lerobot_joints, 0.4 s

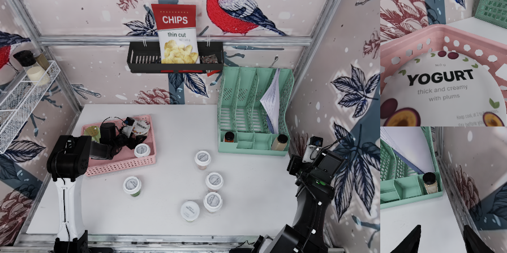R joints -39 65 43 -15 -16 -12, 301 -478 186, 77 -24 -59, -30 -95 -1, 54. L joints -1 134 71 34 36 17, 548 193 19, 69 -60 -41, -65 -76 2, 67. Camera -110 -65 877, 64 0 -77, 1 -100 0
{"right_j1.pos": -38.6, "right_j2.pos": 65.3, "right_j3.pos": 43.1, "right_j4.pos": -14.9, "right_j5.pos": -16.1, "right_j6.pos": -12.2, "right_grip.pos": 63, "left_j1.pos": -0.8, "left_j2.pos": 134.3, "left_j3.pos": 71.3, "left_j4.pos": 34.0, "left_j5.pos": 35.9, "left_j6.pos": 16.7, "left_grip.pos": 78}

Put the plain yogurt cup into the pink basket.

{"right_j1.pos": -38.6, "right_j2.pos": 65.3, "right_j3.pos": 43.1, "right_j4.pos": -14.9, "right_j5.pos": -16.1, "right_j6.pos": -12.2, "right_grip.pos": 64, "left_j1.pos": -0.6, "left_j2.pos": 134.6, "left_j3.pos": 71.4, "left_j4.pos": 34.4, "left_j5.pos": 36.3, "left_j6.pos": 17.1, "left_grip.pos": 93}
